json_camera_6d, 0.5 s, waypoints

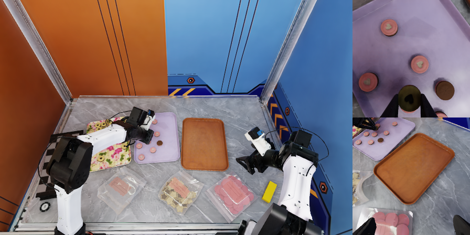R 272 136 784, -50 -2 86, 75 -50 43, 93. L -138 87 1009, 25 17 95, 89 35 -29, 27. Camera 881, -1 -64 -77
{"right": {"position": [0.272, 0.136, 0.784], "rotation": [-0.424, -0.865, -0.270, 0.752, -0.502, 0.427], "gripper": 0.093}, "left": {"position": [-0.138, 0.087, 1.009], "rotation": [0.382, -0.922, 0.061, 0.890, 0.349, -0.294], "gripper": 0.027}}

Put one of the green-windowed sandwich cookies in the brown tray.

{"right": {"position": [0.272, 0.136, 0.784], "rotation": [-0.424, -0.864, -0.271, 0.752, -0.502, 0.426], "gripper": 0.093}, "left": {"position": [0.022, 0.122, 0.969], "rotation": [0.609, -0.791, -0.057, 0.681, 0.559, -0.472], "gripper": 0.026}}
